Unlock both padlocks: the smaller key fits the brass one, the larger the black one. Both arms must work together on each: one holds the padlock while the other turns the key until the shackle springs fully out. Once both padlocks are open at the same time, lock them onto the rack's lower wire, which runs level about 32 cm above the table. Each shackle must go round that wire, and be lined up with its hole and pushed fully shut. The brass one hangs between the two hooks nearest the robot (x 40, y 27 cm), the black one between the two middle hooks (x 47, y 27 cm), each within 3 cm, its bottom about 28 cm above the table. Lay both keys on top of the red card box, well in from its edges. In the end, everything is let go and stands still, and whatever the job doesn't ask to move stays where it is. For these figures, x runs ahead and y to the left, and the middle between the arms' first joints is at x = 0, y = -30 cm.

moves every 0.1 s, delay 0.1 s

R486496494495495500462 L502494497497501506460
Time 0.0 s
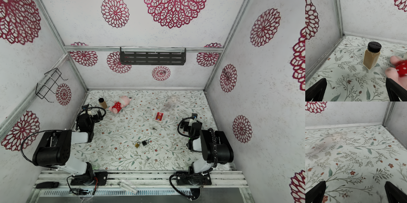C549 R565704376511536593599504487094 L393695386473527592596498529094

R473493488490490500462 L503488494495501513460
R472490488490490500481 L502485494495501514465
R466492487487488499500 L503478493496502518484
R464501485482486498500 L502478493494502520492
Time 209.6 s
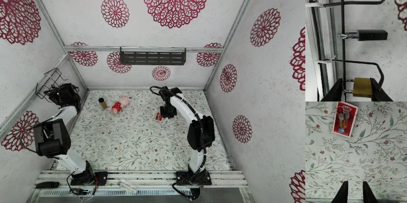C549 R520683365498600504600502498023 L339643379403499522499600499042

hold
hold
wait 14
L500499500500500500514
L500500500500499500505
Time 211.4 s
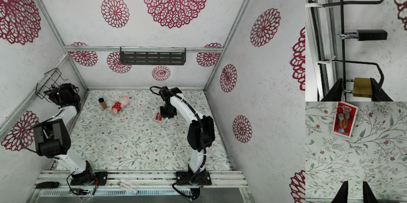C549 R520683365498600504600502498023 L339643379403499522499600499042

L500500500500499500511
L501503500
L501503500
L501504500
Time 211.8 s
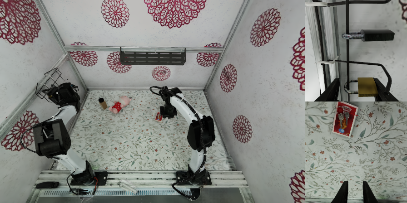C549 R520683365498600504600502498023 L339642379402498522498600500052

L501504500
L501504500
L501504500
L501504500
L506504499
L510504499
L515504497
L518504495
L523503494
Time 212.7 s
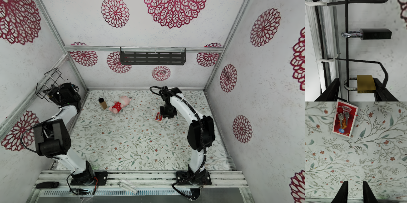C549 R520683365498600504600502498023 L340643379402499521498600499053

L525501493
L529499492
L531500491
L530501491
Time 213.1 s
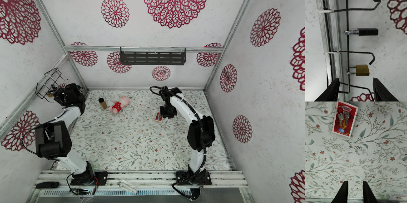C549 R520683365498600504600502498023 L348643378402498521498600499053

L527502491
L522502492
L514503493
L512503494
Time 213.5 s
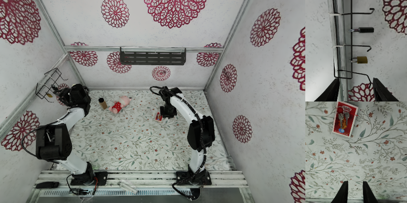C549 R520683365498600504600502498023 L356642376402498521498600499053

L511504494
L512504495
L512504496
L511504496
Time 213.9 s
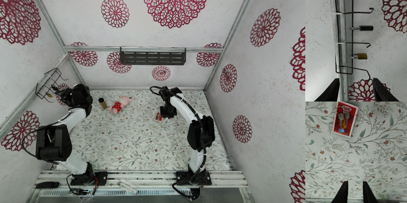C549 R520683365498600504600502498023 L359642375402498520498600500053

L512505496
L511505496
L508505497
L504505497
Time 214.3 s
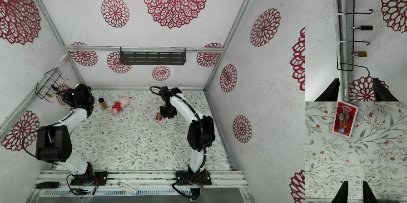C549 R520683365498600504600502498023 L362641375402498520498600501053

L503506497
L503506498
L503505498
L503504499
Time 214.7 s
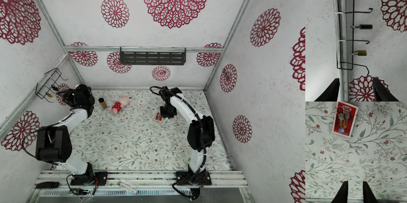C549 R520683365498600504600502498023 L362642374402498520498600501053

L502503500
L501503501
L500502501
hold
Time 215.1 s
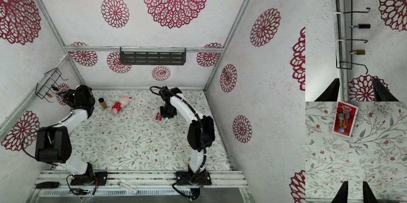C549 R520683365498600504600502498023 L363642374402498521498600500053

hold
hold
hold
hold
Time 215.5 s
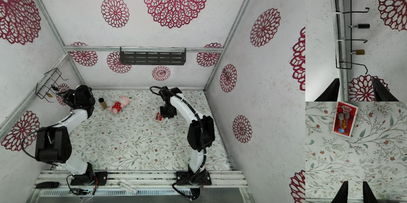C549 R520683365498600504600502498023 L363643374402498521498600499053

hold
hold
hold
hold
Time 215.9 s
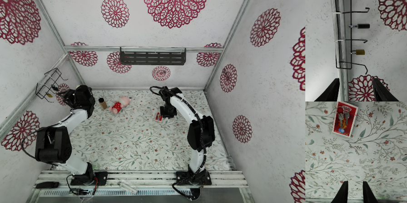C549 R520683365498600504600502498023 L363643374402498521498600499053

hold
hold
hold
hold
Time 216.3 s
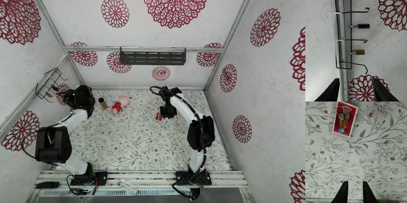C549 R520683365498600504600502498023 L363643374402498521498600499053

done
